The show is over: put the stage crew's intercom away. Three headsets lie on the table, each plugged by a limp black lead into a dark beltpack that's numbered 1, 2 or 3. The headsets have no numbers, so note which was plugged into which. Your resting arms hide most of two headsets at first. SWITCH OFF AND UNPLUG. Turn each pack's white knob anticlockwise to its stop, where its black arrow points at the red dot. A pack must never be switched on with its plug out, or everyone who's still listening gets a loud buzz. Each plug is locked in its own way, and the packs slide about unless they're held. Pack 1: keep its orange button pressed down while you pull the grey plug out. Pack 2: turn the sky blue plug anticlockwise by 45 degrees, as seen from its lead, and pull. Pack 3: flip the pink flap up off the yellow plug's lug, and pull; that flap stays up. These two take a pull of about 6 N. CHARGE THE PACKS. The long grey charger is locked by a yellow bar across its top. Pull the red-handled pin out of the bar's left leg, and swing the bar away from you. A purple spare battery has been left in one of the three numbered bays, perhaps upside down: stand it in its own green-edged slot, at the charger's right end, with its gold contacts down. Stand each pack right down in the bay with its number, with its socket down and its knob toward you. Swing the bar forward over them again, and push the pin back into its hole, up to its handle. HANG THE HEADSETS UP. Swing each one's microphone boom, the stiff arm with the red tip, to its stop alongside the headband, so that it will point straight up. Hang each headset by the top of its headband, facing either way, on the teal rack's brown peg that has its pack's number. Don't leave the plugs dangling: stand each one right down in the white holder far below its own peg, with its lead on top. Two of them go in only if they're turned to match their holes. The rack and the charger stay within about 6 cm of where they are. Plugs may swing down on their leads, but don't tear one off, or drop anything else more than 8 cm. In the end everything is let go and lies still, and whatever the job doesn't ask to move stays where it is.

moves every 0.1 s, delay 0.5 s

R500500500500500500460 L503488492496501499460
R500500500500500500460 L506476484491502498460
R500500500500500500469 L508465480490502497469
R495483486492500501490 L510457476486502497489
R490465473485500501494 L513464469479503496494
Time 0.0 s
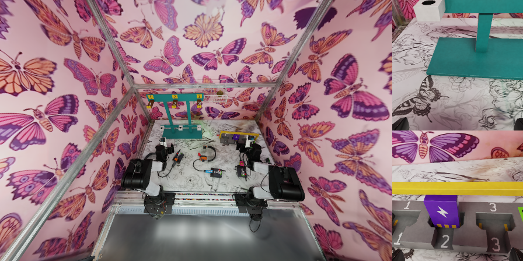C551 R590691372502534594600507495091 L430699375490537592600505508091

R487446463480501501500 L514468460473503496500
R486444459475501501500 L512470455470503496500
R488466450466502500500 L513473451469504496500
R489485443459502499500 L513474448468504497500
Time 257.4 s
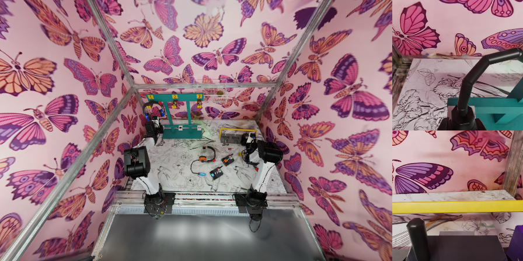C551 R607700395513505599599500487064 L416677410501542591600501499020

L501506505
L501504503
L501504501
L500503500
L500503500
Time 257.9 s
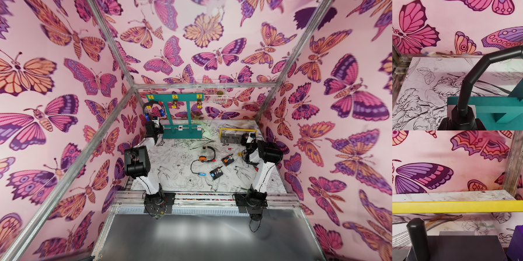C551 R607700395513505599599500487064 L416678410501543591600501498020

L500503499
L500503499
L500503499
L500503499
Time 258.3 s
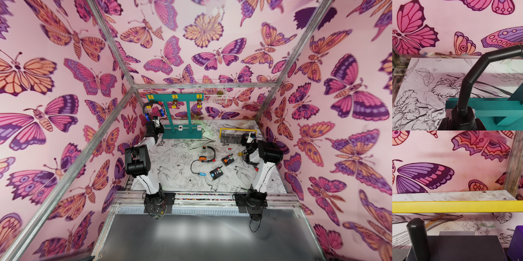C551 R607700395512505599599500488064 L416679411501542591600501498020

L500503499
L500503499
L500503499
R500500501500500499514 L500503499
R500500501500500499510 L500503499
R500498501501500499508 L500502499
R500483502506500498500 L500503499
R500485502506500499500 L500503499
R500485502506500499500 L500502499
R500485502505500499500 L500502499
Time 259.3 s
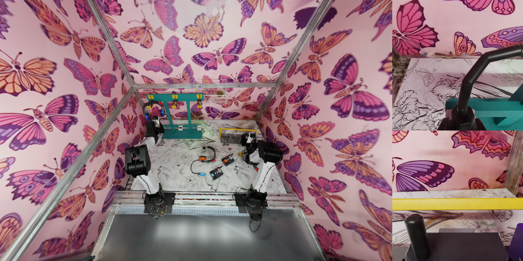C551 R606704395512511599599500488074 L416679412501542591600501498020

R500485502505500499500 L500502499
R500486502505500499500 L500502499
R500486502505500499500 L500502499
R499482488502500500500 L500502499
R497479473498500502500 L500502499
R495477461495499503500 L500502499
R491477466491499508500 L500502499
R487485473486498513500 L500502499
R482496478481498518500 L500502499
R481506478477499522500 L500502499
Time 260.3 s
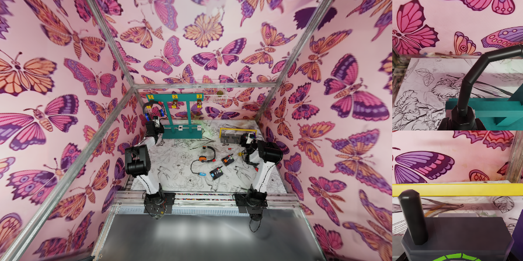C551 R606703391512513598599500488074 L416679412501543590600501498020

R478515478473499524500 L500502499
R477517478472500524500 L500502499
R478512479472501524500 L500502499
R478507478473503523500 L500502499
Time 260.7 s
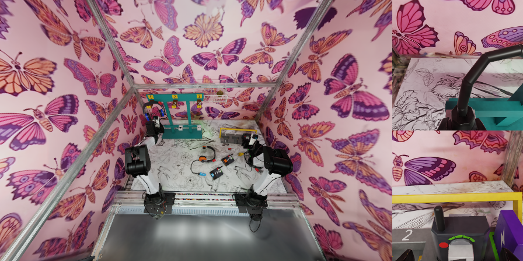C551 R604691383511518598599505488074 L416679412501543590600501498020

R478507477473504522500 L499504500
R478508475473505521500 L497505501
R479509474472506521500 L499506503498500500490
R480508473472507520500 L502507505
